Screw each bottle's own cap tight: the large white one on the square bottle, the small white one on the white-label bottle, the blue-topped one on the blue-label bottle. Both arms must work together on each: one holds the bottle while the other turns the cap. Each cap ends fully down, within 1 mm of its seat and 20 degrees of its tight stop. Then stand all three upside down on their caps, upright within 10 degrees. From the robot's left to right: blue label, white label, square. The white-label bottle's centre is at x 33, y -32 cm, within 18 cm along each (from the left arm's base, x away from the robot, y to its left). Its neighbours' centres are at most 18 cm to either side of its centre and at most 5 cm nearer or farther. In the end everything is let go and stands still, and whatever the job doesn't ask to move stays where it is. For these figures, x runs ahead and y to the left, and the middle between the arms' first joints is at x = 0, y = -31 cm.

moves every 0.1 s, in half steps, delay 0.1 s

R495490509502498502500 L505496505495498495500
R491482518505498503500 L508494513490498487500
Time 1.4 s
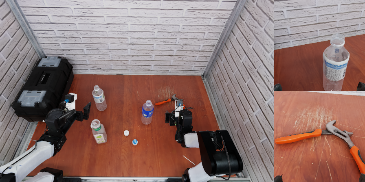C552 R556702377500546589600493504093 L428669370524520595597501475093

R476454542509496509500 L528490524476498473500
R464428564516492514500 L544484536464496461500
R445396588521488521500 L574494533442496450500
R434382595522486527500 L591514524423492445500
R425380593519484529500 L601532509409486447500
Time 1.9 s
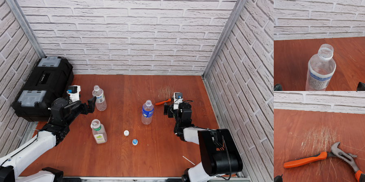C552 R550686389493534594600499508093 L440664377532534589594475475093

R421380587515482530500 L600544494400478453500
R407390575510476525500 L596548481399470463500
R395398567507472521500 L593548471401462473500
R375410552506466515500 L588552456404452481481
R363416542504462510500 L582554445405446489481
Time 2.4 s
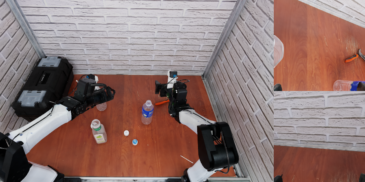C552 R532660406475518595597510523093 L465665379537567564584446507084

R355418533505462505500 L566580415401432499468
R355412529509464503500 L552602391396420510478
R359412518510466500500 L530628366397410524489
R360414510512468496500 L513640352400404536500
R365428493513470492500 L498628371418410535500
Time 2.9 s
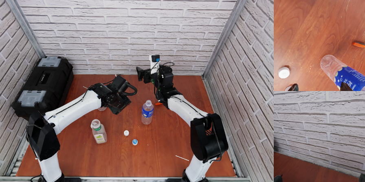C552 R503640412453508588588510546093 L484683363519595526569468565053

R369442480513470490500 L494608394434418531500
R393468474508474489500 L489586429456438519500
R415484477504480489500 L493574455471456511500
R445496484503486491500 L489560469483472509500
R464500491501490494500 L486556478487482508500
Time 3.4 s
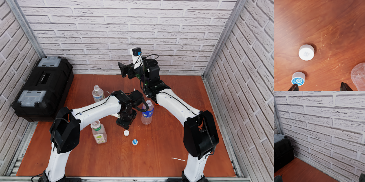C552 R482631407440504580580503560093 L486700352506600505543493590053

R479500497501494494500 L487542482489490508500
R486498500 L487530484491494507500
R488496500 L487520484491496509500
R488494500 L483520482489498510500
R488494500 L483518480490498512500
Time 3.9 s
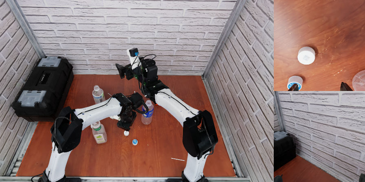C552 R482632407439505579579501561093 L487703352506600505540493591053

R488494500 L483518480490500512500
R490496500 L483516480489500510500
R494500499 L485510484493500507500
R496502501 L490502489495500505500
L493502493
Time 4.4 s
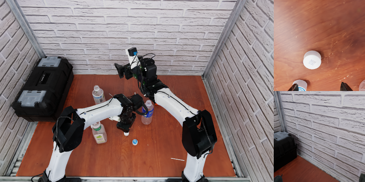C552 R480631407438505578578501562093 L485705350503600501540498592053

L497500494
hold
hold
hold
hold
